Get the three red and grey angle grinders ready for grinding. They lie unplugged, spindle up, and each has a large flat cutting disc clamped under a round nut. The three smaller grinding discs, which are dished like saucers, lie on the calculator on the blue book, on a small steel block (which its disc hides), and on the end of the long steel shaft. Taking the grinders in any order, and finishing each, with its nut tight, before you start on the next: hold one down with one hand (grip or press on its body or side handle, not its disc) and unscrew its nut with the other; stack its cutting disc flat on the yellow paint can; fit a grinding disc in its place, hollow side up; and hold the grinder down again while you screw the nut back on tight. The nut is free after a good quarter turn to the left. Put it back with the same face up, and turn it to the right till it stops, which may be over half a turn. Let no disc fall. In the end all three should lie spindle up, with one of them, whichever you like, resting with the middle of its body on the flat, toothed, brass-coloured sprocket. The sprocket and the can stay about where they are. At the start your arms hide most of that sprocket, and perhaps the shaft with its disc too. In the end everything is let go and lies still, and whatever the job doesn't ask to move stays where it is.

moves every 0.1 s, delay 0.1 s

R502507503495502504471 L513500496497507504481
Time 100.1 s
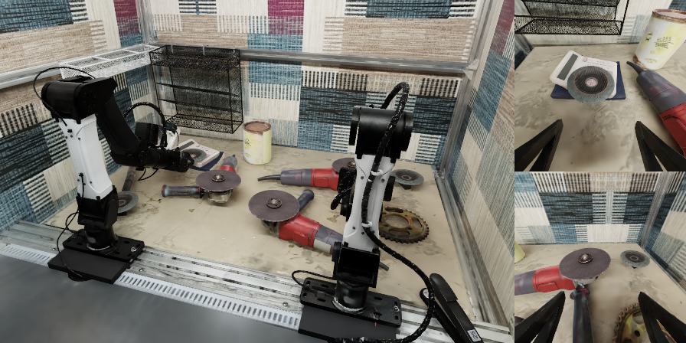C529 R578623466532518593594501467095 L435634514536547581592498461095

R504514506490505507471 L526500492494514508481
R506509511490506508484 L537490494495518509490
R506497516494506507500 L544477497499520508500
R506493514496506506500 L537475498501517506500
R505493512496506506500 L537479496501518507500
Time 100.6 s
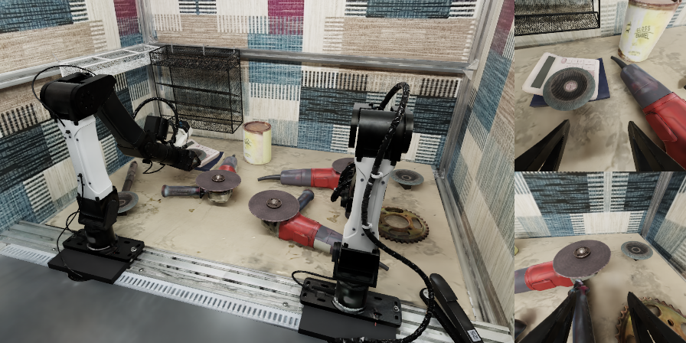C529 R579626469534530589593504463066 L447631513545554571584503445077

R504492512495506506500 L538483495500518508500
R504490511497505505500 L535484496500516507500
R504488511497506505500 L538486497500517507500
R504489511496506506500 L540492496498518508500
R503489510496505505500 L534497496497516508500
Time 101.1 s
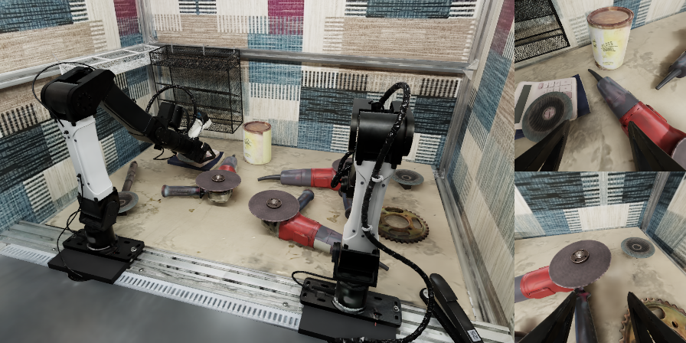C529 R580626472536539585591507459066 L461625513553558562571509430077

R504486510496506505500 L537500493497517509500
R503487509495506505500 L539503491498518510500
R503488508496506504500 L534503492498515508500
R503489509495506505500 L537503491498517508500
R503492508494507506500 L537502490499517509500
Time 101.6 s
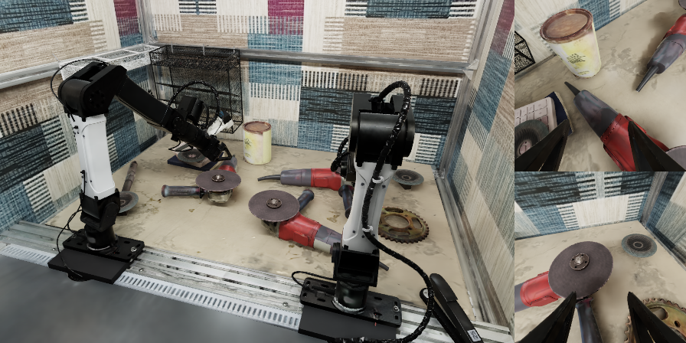C529 R581624476537547580588509454066 L475626511558565549555514417077

R502492508495506505500 L533501492499515508500
R502494509493506505500 L536502488499517508500
R502500508490507506500 L536505487499518509500
R502501507491506505500 L531505489499515508500
R502501506491507506500 L534506486499517508500
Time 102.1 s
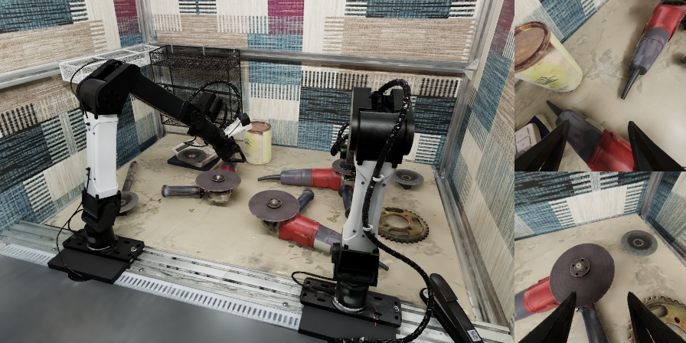C529 R581622480538556574585511449066 L489627509560571538536518409077

R501503505490507506500 L536507484499518509500
R501501505491507505500 L531505488499515507500
R501499507491507505500 L534507485499516507500
R500498506490508506500 L534509484498517508500
R501498505492507505500 L528507488499514507500
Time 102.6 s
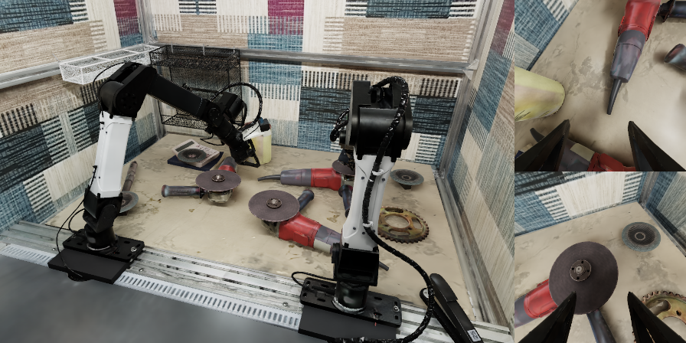C529 R581623483537566565581511443066 L502629506559576527517521404077

R500497504491507505500 L530507485499515507500
R500499503489508506500 L531508483499516507500
R500498506487509507500 L537506486500516506500
R499497505487509507500 L537505485501516505500
R498499501486509507500 L526501488501512503500
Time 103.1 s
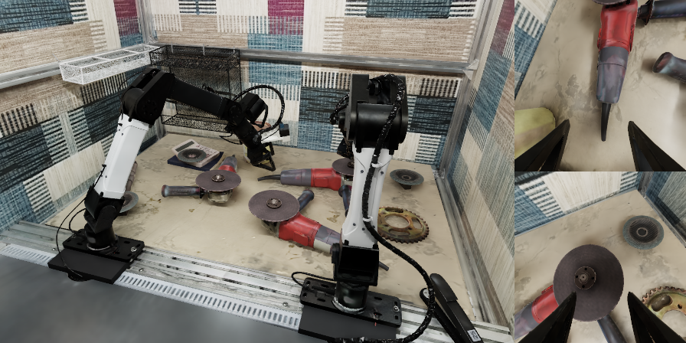C529 R581621488536575555576511436066 L517631502557580519498524403077

R497501497485510507500 L518497492502509502500
R497501497484510507500 L509496496501505501500
R497501496484510507500 L506497497500504500500
R496501496484510507500 L503500496
R494502495484509507500 L503502496
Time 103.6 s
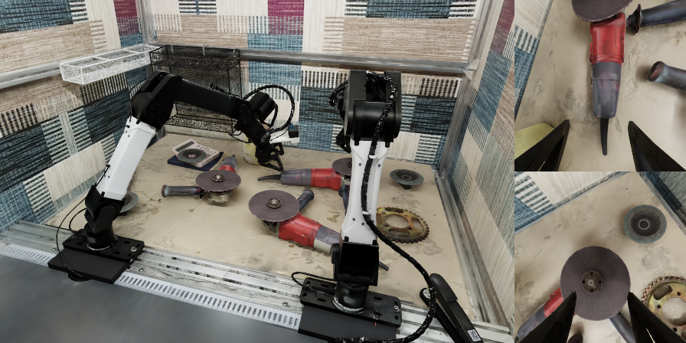C529 R580619492533585541568509428066 L521630502558580517492526404077

R492503495484509508500 L503501496
R491504494484508508500 L503502496
R491506495485508509500 L503501496
R491506496486508509500 L503500497
R492506497488507507500 L502499497
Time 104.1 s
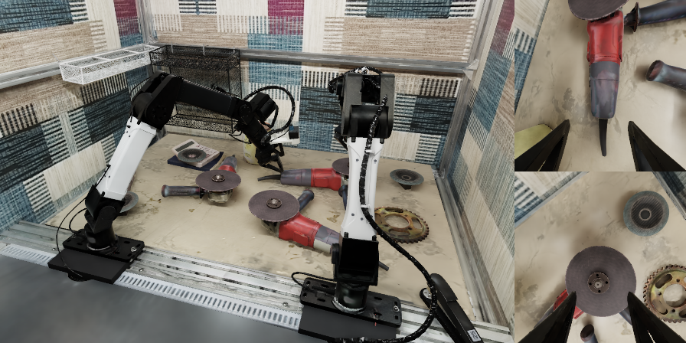C529 R579619496528592527561505421066 L521631501558580516491525404077

R494506497490506506500 L501499498
R494505495492504504500 L500499500
R497502494494504503500
R500500494495504502500
R499497496497503501500
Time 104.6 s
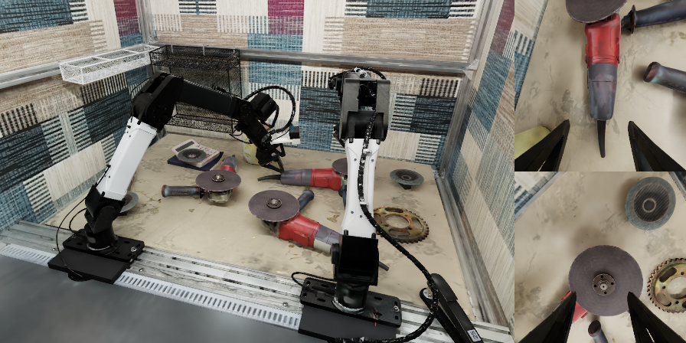C529 R578620498525594521556503417066 L521631500558580515490525404077

R498495497498502500500
R497497495
R498497495
R498498495
R498498496
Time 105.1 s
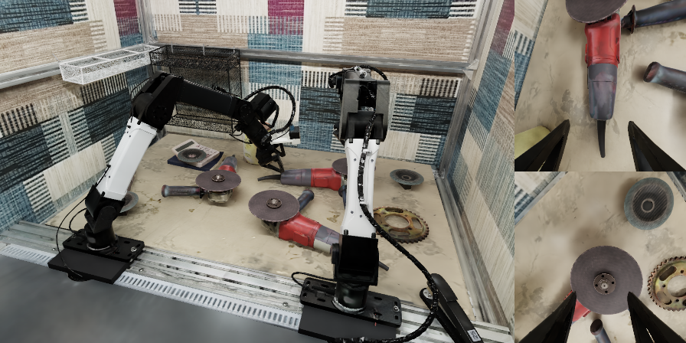C529 R578619498525594521555504417066 L521631500558580515490525404077

R498498496
R498498496
R498500496
R499503496
R500503497
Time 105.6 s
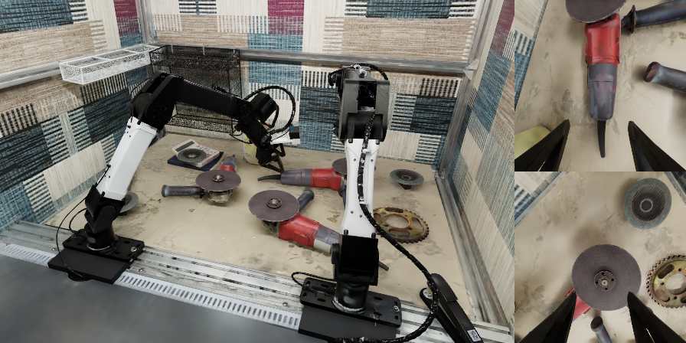C529 R578618497525595520555503417066 L521631500558580515490525404077

R501502499
hold
R502499501
R501498501
R501498501
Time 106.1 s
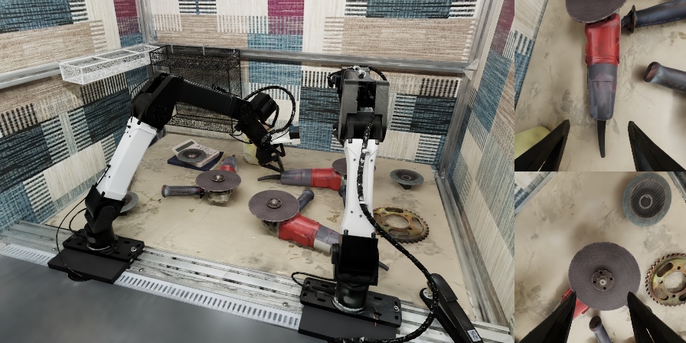C529 R578619497525595519555502416066 L521631500558580515490525404077

hold
hold
hold
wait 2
R504510499498501500500 L505511501500500502500
R508519499496502501500 L509521502499500503500
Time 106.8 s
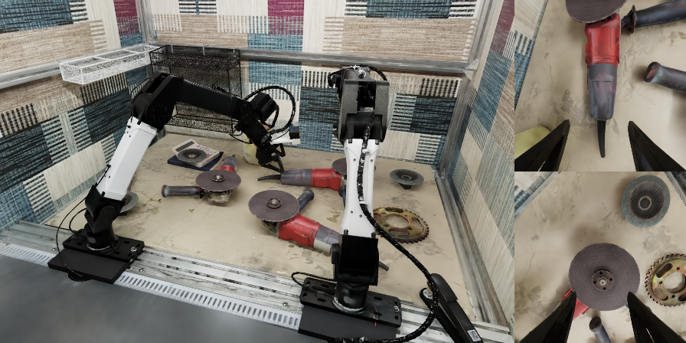C529 R578619497526595519555502416066 L522630501558580515490525404077

R508519499496502501500 L508522503
R506521499495501501500 L507529501498500504500
R505517499496501501500 L507528499498501504500
R505513499 L509524500499501503500
R505512499 L508521500
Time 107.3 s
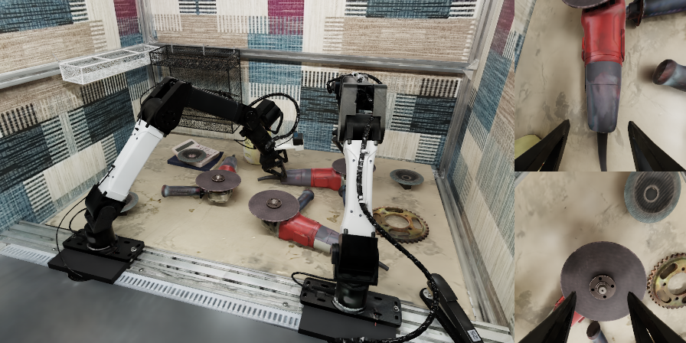C529 R578626497525596513555497416066 L525638503556582513489523403077

R505510499498501500500 L506519499
R505511498 L505517499499500502500
R505512497497501501500 L505514500
R505511497497501501500 L504510500
R505511497497501501500 L503508498
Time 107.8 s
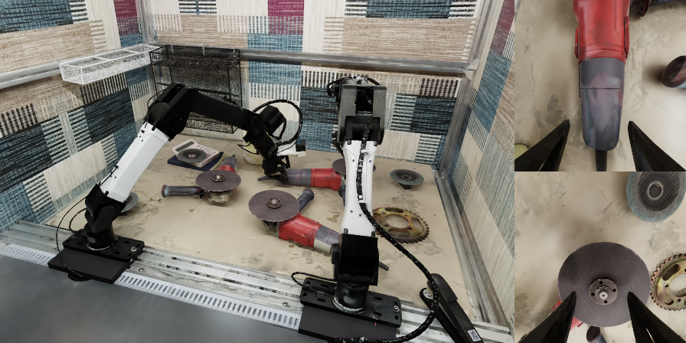C529 R578627497525596512555496416066 L526643503555583512489522403077

R502509498 L502506498
R500506499498500501500 L502506498
R499503499 L502506498
R499502499499500500492 L502506498500500501461
R501503497499500500492 L502505498500500501461
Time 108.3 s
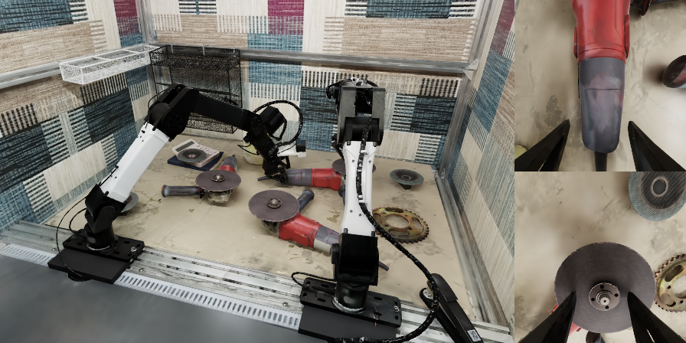C529 R578629497525596511555496416063 L526643503555583512488521403059

R502503497498500500495 L502504499500500501479
R502503496 L502503501501500500491
R501503497 L502503501501500500491
R501503497 L502503501501500500491
R501503497499500501491 L502503501
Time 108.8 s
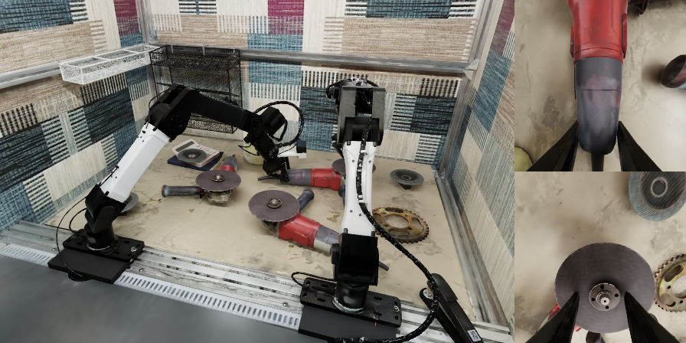C529 R578629497525596511555495416059 L526644502554583511488521403048

R501502497499500501491 L501502501
R500502498499500501495 L501502501
R499502498 L501502501
R499502498 L501503501
R499502499 L501503501
R499502499500500500460 L501503501
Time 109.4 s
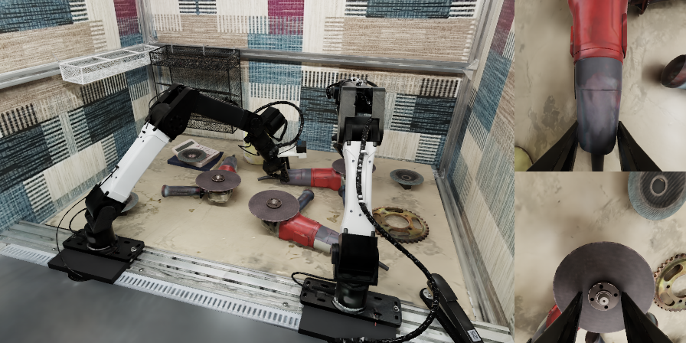C529 R578629497525596511555495416050 L526644502554583511488521403048

R499502499500500500460 L501502501
R498502501501500501463 L501502501
R498502501501500501463 L502502501
R498502501500500501463 L501503501
R498502501 L501502501
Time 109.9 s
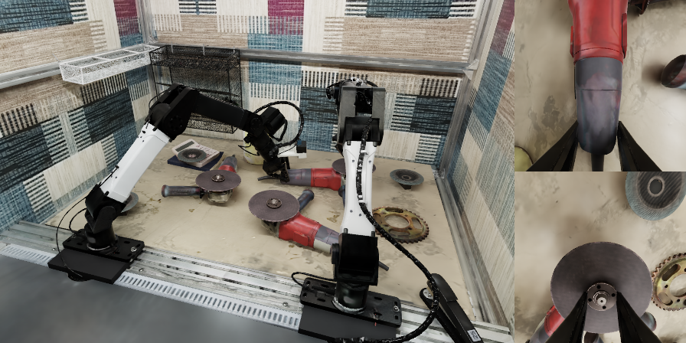C529 R578629496526596510555494416038 L526644502554583511488521403048

R499502501 L502502500
R499502501 L502502501
R499502501 L502502501
R498502501 L502502500
R498502501 L502502500
R499502501 L502502500
R499502501 L502502500
R501495502503493502490 L500509499
R502487503506486503490 L498516498
R501488503506479503490 L496519497
R501488503505476502490 L494522496
R501488503504473501490 L494522496
R501489504503472501490 L494522497
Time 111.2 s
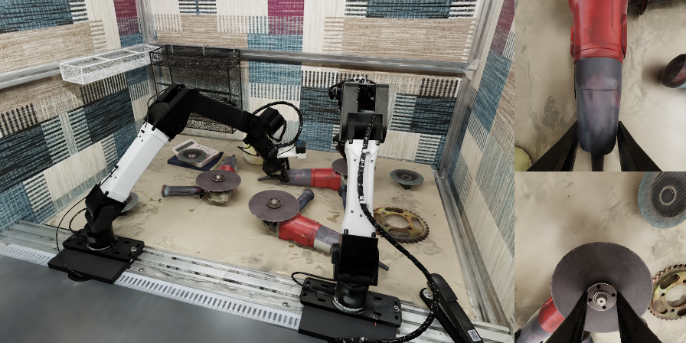C529 R578629496522596516570496429037 L526644502556582512488523403048

R502489504503471501490 L494522496
R502489504503471500490 L494522496
R502489504503471500490 L494523496
R502489504503471500490 L494523496
R502489504503472500490 L494523496498500503490
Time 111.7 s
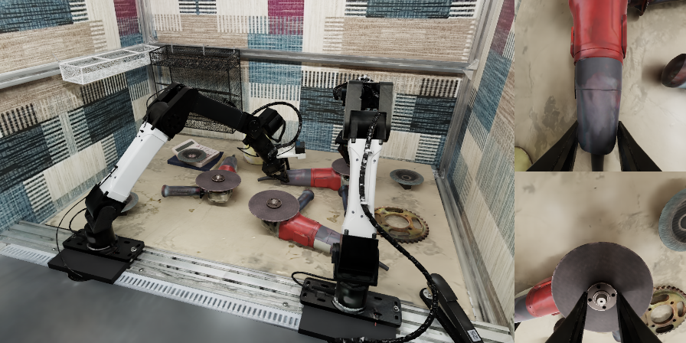C529 R578629496514597520589497455037 L526644502556582512488523403048

R502489504504472499490 L494524496498500503490
R502497503502472500490 L493524495498500503490
R502505502499472501490 L493524495499500503490
R502504502499472501490 L493525495498500503490
R502503503499472501490 L493525495498500503490
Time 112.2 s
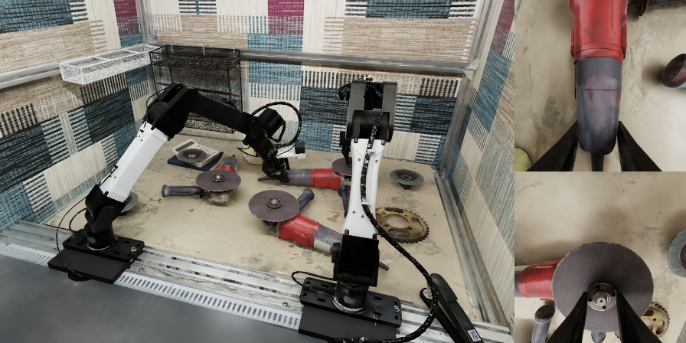C529 R578629496505597522599498486037 L526644502557581512488523403048

R502503503499472501490 L493526495498500503490
R502503503500471501490 L492526495498500503490
R502503503500471501490 L492526495498500503490
R502503503500472501490 L492527494498499503490
R502503503500472500490 L492527494498499504490
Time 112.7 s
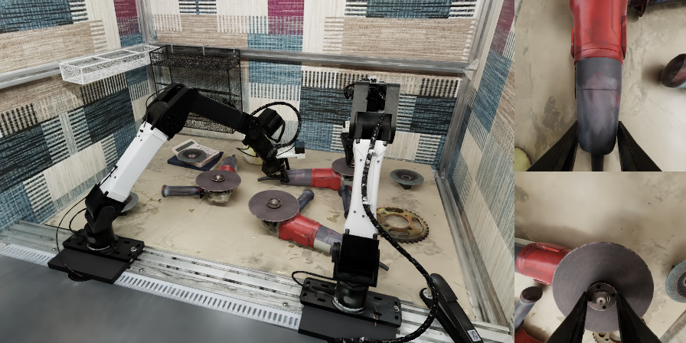C529 R577629496496598521598500519037 L526644502557581512488523403048

R502503502500472500490 L492527494498500504490
R503503503501472500490 L492528494498500504490
R503503503501472500490 L491528494498500504490
R503503503501472500490 L491528494498500504490
R503504503500472500490 L491529494498499504490
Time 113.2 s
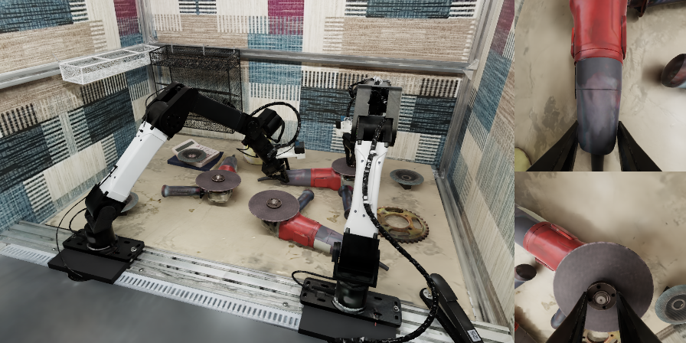C529 R577628496488598518587502549037 L526644502558581512488523403048

R503504503500472499490 L491529493498499505490
R503505503501472499490 L491529493498500505490
R503505503501472499490 L490530494498500505490
R504505503502472500490 L490530493498500505490
R504490503505479498490 L495521496498500505490
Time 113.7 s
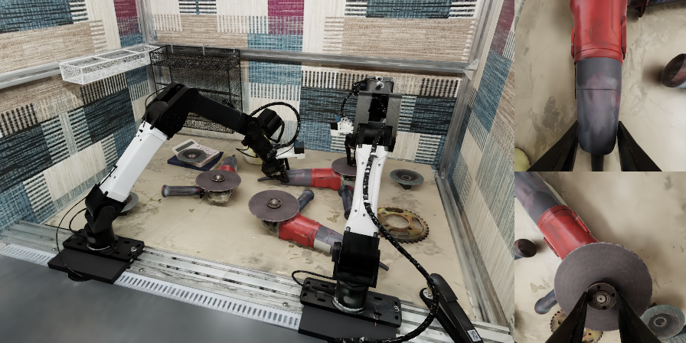C529 R577628496482598512567503574037 L526644502558580513489523403048

R504474504509487497490 L499513498498499505490
R504471504509493496490 L504498501500500502529
R503469504509496497490 L508485502501500499529
R502466503509498497490 L510471503502501495520
R501466502508498497490 L507465503502501495500
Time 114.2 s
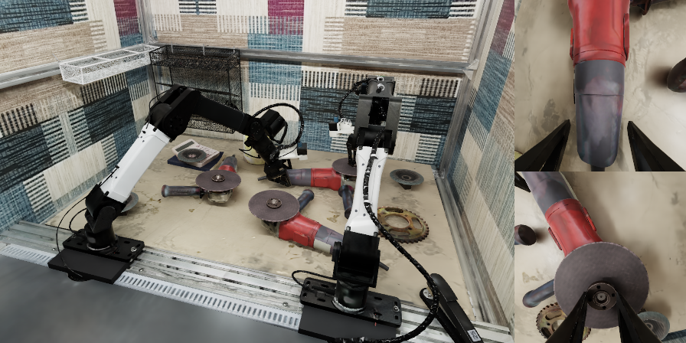C529 R577627497481597513559501581037 L529644503558581514488525404075

R498456503511498497490 L502469504501500496500
R494446504513497496490 L497478500
R504439500515499495490 L485481498
R516435495516501494490 L477478497498498500500
R528433487516504493490 L471461498502498499500
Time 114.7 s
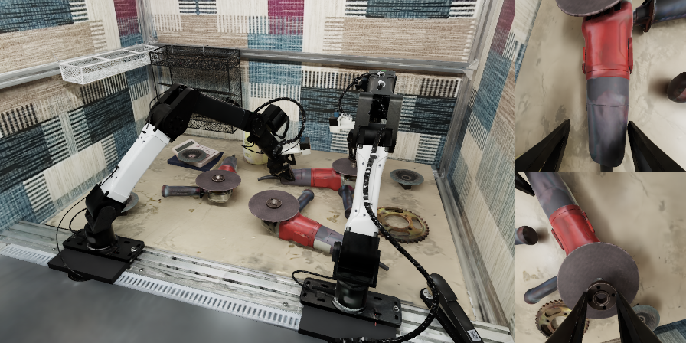C529 R578620497483597520558493581037 L529642503559580515488526404075

R537435481515506492490 L472438501507498495500
R539444478513507493490 L487431503515499493478
R534451480511506494490 L500437502521501493478
R522464484507504494490 L513453496524503495488
R513474487504502495490 L518468487525504498500
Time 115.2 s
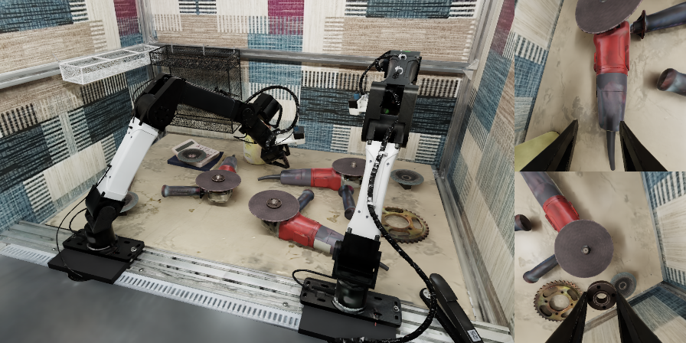C529 R592606491491594532565481574037 L527628503562574527490541409054

R505477491503501496490 L521476484526505500500
R502478492503500496490 L522476488527504499500
R501477493503500496490 L522476494528503498500
R501477493503500496490 L521481498528502497500
R501477493504500496490 L520487496527502498500
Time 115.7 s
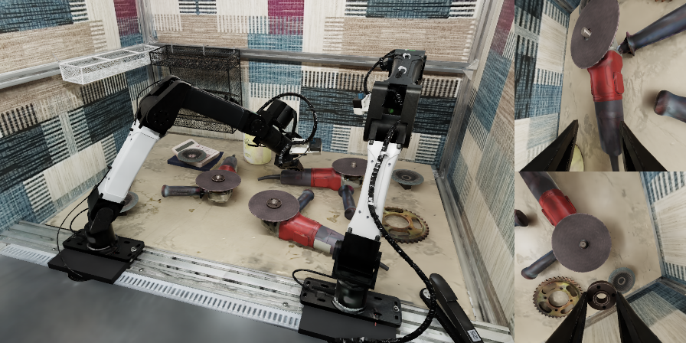C529 R593606490492595531565482574037 L539625494564564542481566427054

R501477494504500496490 L521494494527502499500
R501478495504500497490 L521495491527501500500
R500483496503500498490 L520491489527501499500
R501491498 L522485487526501497500
R502498500 L522480487525501495500
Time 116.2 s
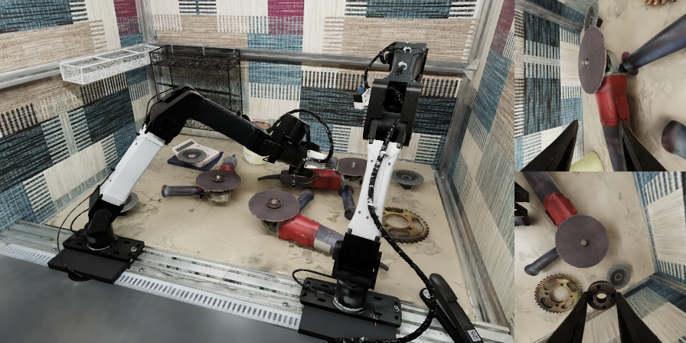C529 R593600489494594534564477573037 L551626486568549555477585453054

R502501501 L515482494519500496500
R501502501 L513484496515500496500
R501503502 L511484498512500496500
R500503502 L512483498511500495500
R500503502 L511482497508500495500
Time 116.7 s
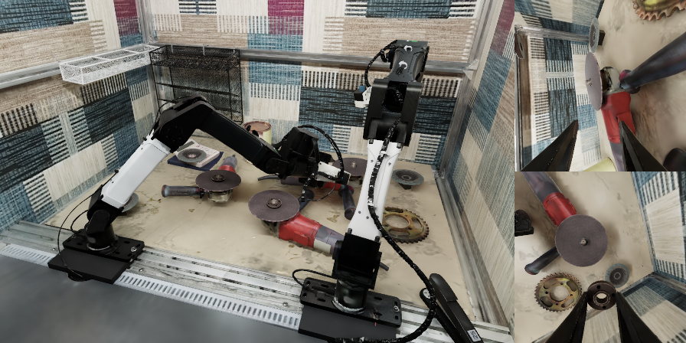C529 R593599488495594534564477573037 L557626480570537561476592470054

R500503501 L510481496506500495500
R500504501 L508480498505500495500
R500504501 L507481499504500496500
R500504501 L505483500503500496500
R500504501 L502487504502500498500
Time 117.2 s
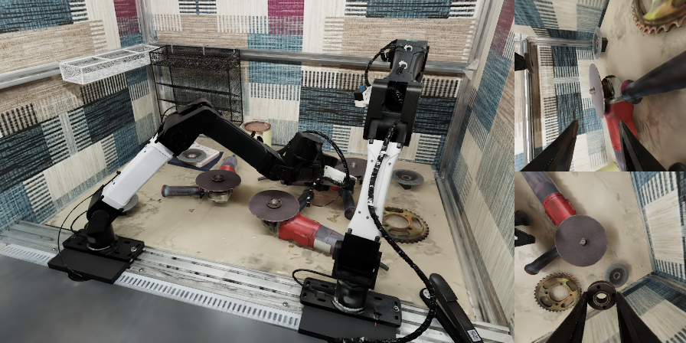C529 R593599489495594535564477573037 L561625477572533561477594476054

R500504501 L499490507
R500504501 L498491510501499499500
R500504501 L498490510
R500504501 L498490509
R500503501 L498489508
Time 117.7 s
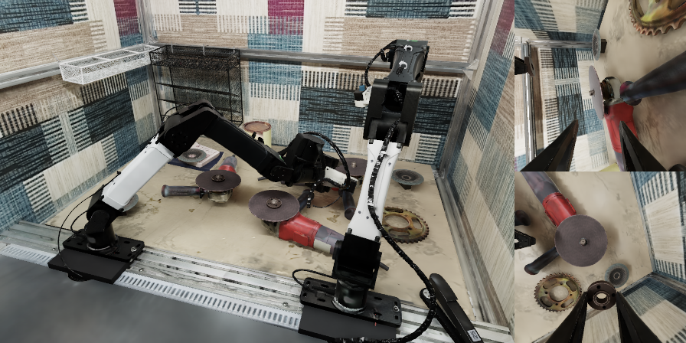C529 R593599489495594534564477573037 L561626477572533561476594477054

R500503501 L498488508
L498489509
L498489508
L499489507
L499489506
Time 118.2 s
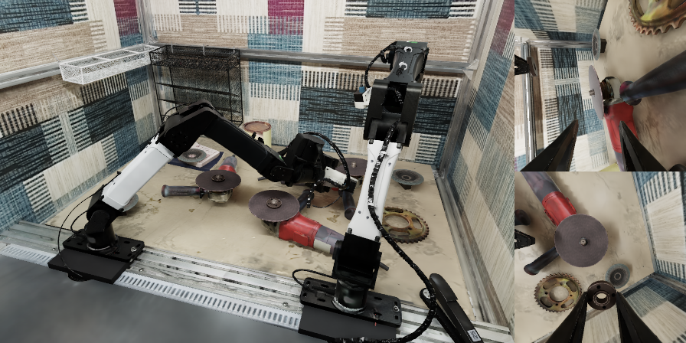C529 R593600489494594534564478573037 L561626477572533561476594477054

L499489504
L500491502
L500492499
L501492498
L501492498
L501492499
L501492499
L501492499
L500492499
L500493499
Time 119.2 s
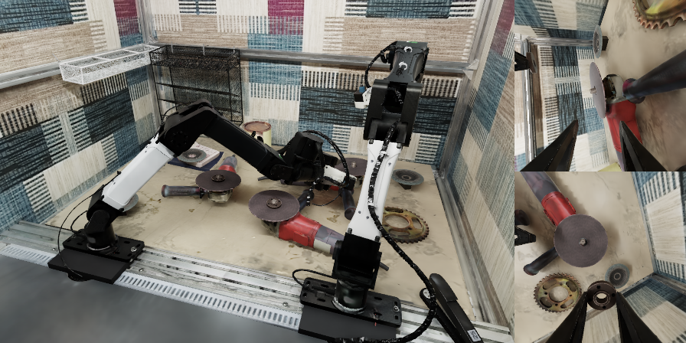C529 R593600489495594534564477573037 L560625478572533562477594477054

L500495499
hold
L500502500
L500503500
L500503500
L500503500
L500503500
L503512504499499502500
L507522508
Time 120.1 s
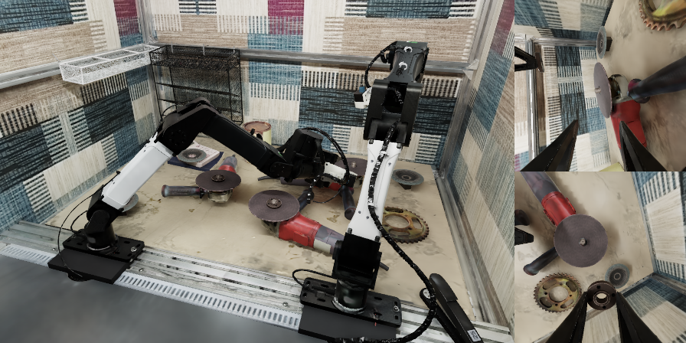C529 R593600489495594534564477573037 L561622479572531562478595477054

L509529511499498503500
L508543512499498505500
L502551510498498507500
L498547506498499508500
L497536503498499506500
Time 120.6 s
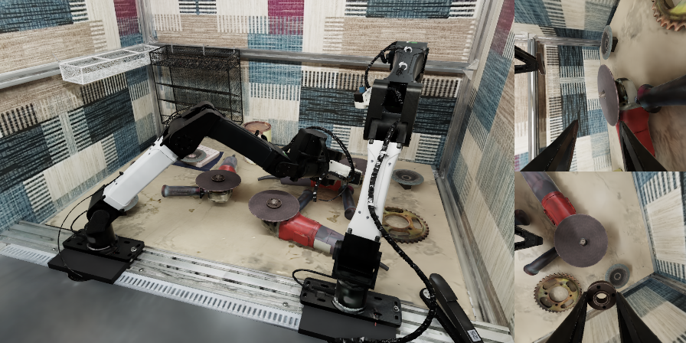C529 R593600489495594534564477573037 L564624481572530563480595477054

L498529502499499505500
L498528502499499505500
L498528502499499505500
L498526502499499504500
L498520502499499503500
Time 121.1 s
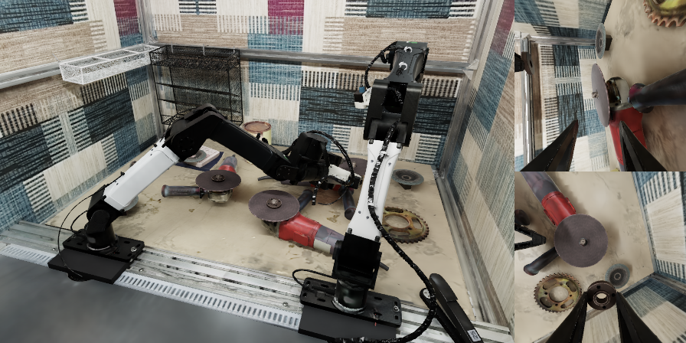C529 R593600489495594534564477573037 L564628481571532562477595477054

L504508507500499500500
L510498512501498496500
L514494515502498494500
L514495515502498494500
L509500510501499496477
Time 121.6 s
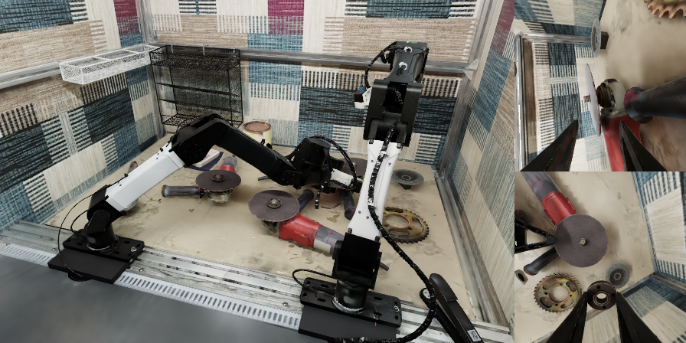C529 R593600489495594534564477573037 L567631485571530564480595477054

L506501505501499498477
L503499501500500498466
L503496499500500498477
L502495499500500498488
L502495499
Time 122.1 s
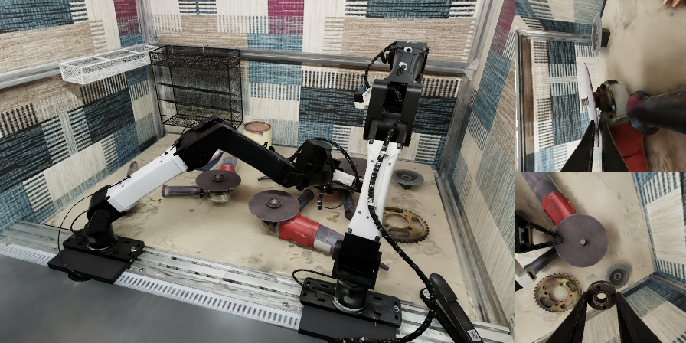C529 R593600489495594534564477573037 L568632487571529564481596477009

L501497499
L501497499
L499478499501500497490
L496460498502500494490
L495459498502500495495
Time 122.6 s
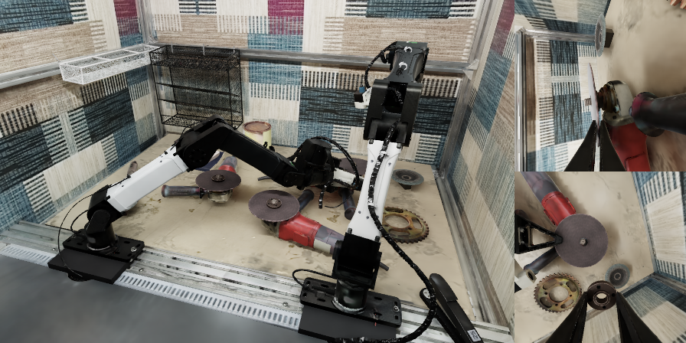C529 R593600489495594534564477573037 L569627488572524566487597479002

L492470496
L494474497
L495469497501501498500
L495462497501501496498
L494457498502501495498
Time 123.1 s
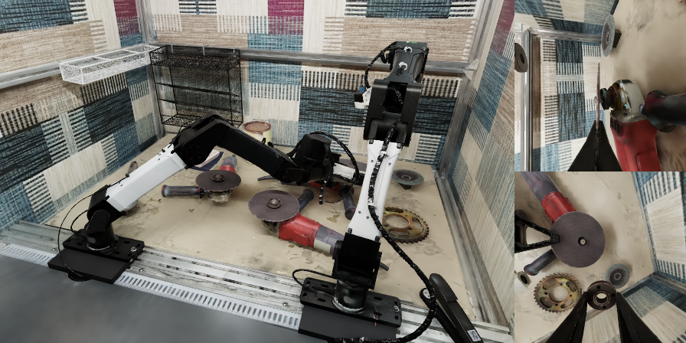C529 R593600489495594534564477573037 L568626487571526565485596478002

L492447500503499494498
L490438502504497492498
L482427510506492491498
L474420517507488489498
L477432515506490491498
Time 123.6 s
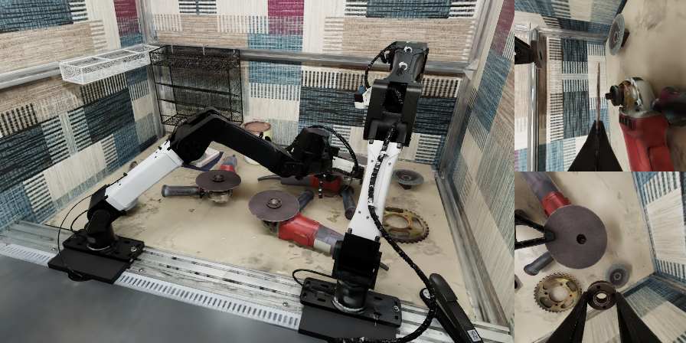C529 R593600489495594534564477573037 L566617488570522568489597479002

L471442520506489492498
L466453525506488494498
L463458526506487495498
L460457530506486495498
L458455530507485495498
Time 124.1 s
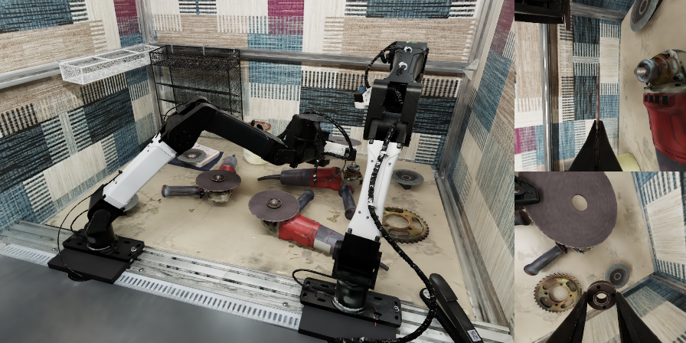C529 R593600489495594534564477573037 L556610497560519578493598481002

L459456529507485494498
L458456528508485494498
L457457528508485495498
L457458526507486495498
L456455526508486494498
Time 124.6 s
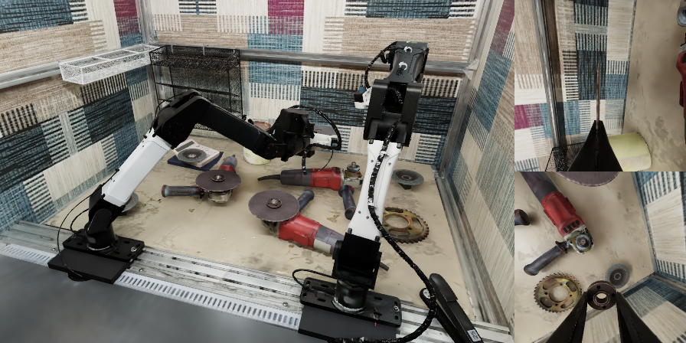C529 R593600489495594534564477573037 L543607509546515588496599485002

L455452525508486493498
L457452523508486493498
L456455523508486493498
L454459523508485493498
L455463521507486494498
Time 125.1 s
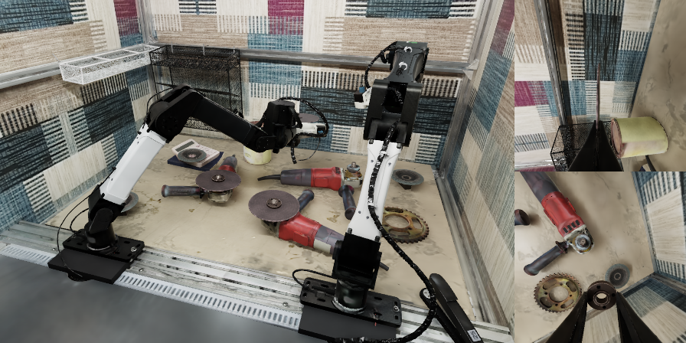C529 R593600489495594534564477573037 L529600520531509595502600490002

L454471522506486494498
L454476521505486495498
L455480520505487495498
L458487518504488497498
L463491515503490498498
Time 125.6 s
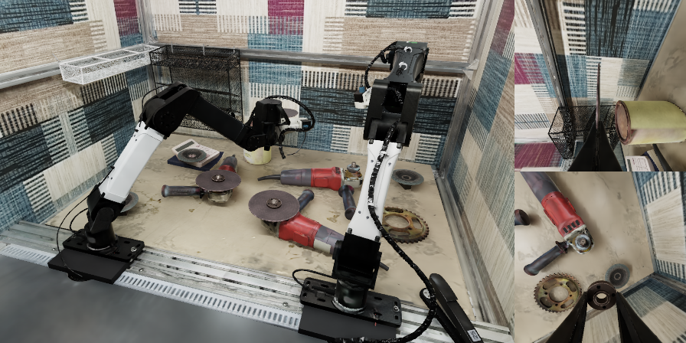C529 R593600489495594534564477573037 L515602530515506599505600493002

L469494512503491498498
L476493508502493498498
L482496505502495499498
L486501503501497500498
L488504502500497501498
